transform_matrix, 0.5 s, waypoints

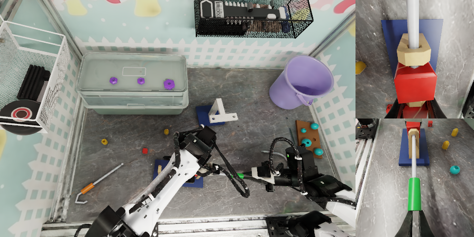R 181 -125 81, 11 81 -58, 99 -13 -1, 7. L 207 116 91, -7 2 -100, -99 13 7, 26. Camera 127 179 750, 40 -8 -91, -4 -100 7
right matrix: 0.082 0.991 0.107 0.181 0.572 -0.135 0.809 -0.125 0.816 -0.005 -0.578 0.081; gripper: 0.007
left matrix: -0.130 -0.989 -0.066 0.207 -0.991 0.129 0.024 0.116 -0.015 0.068 -0.998 0.091; gripper: 0.026

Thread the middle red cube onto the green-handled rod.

right matrix: 0.077 0.991 0.111 0.182 0.573 -0.135 0.808 -0.125 0.816 0.002 -0.578 0.082; gripper: 0.006
left matrix: -0.131 -0.991 0.009 0.215 -0.991 0.131 -0.006 0.115 0.005 -0.009 -1.000 0.127; gripper: 0.000
